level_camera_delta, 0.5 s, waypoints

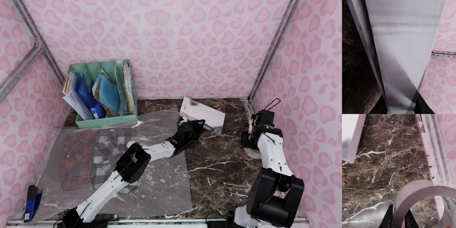R 354 756 459, 10 90 42, 97 0 -22, 16. L 171 841 634, 66 17 73, 9 -98 15, 34. Camera 889, 0 77 64, 100 1 0

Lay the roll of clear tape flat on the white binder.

R500500500500500500484 L507509496500503499466
